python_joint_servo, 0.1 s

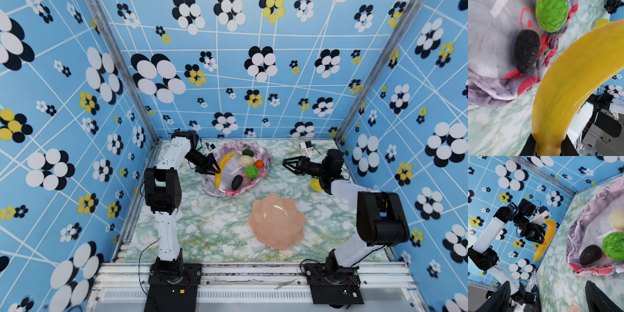R joints -1 95 49 36 -72 51, 383 -151 225, 32 95 -6, 43 -20 -88, 73. L joints -5 121 109 -83 46 7, 379 150 164, -14 -71 -69, -11 -68 72, 20. Camera -123 72 888, 64 0 -77, 0 -100 -1
right.servo_j([-0.009, 1.658, 0.849, 0.623, -1.260, 0.896])
right.gripper.move(0.073)
left.servo_j([-0.082, 2.115, 1.900, -1.452, 0.802, 0.123])
left.gripper.move(0.020)

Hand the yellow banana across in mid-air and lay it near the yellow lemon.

right.servo_j([-0.003, 1.663, 0.833, 0.634, -1.270, 0.901])
right.gripper.move(0.072)
left.servo_j([-0.166, 2.086, 1.825, -1.301, 0.991, -0.024])
left.gripper.move(0.000)
